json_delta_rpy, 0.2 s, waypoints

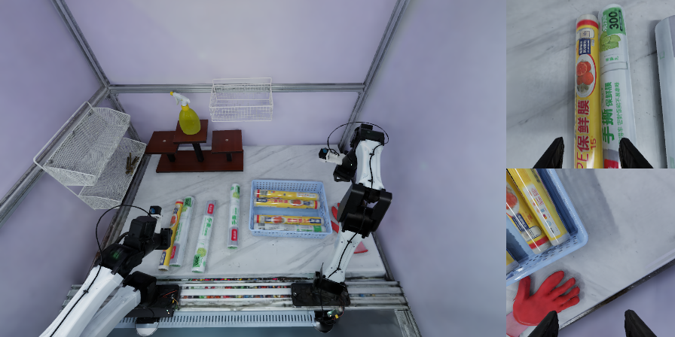R 407 -426 193, 20 7 -98, 85 -50 14, 54. L 198 273 110, 61 -1 -79, -2 -100 -1, 48. Camera -119 -71 884, 63 0 -78, -1 -100 -1

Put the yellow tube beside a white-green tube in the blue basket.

{"left": {"position": {"x": -9.2, "y": 6.8, "z": -9.0}, "rotation": {"roll": -0.4, "pitch": 0.9, "yaw": 0.8}, "grip": 0.53}}
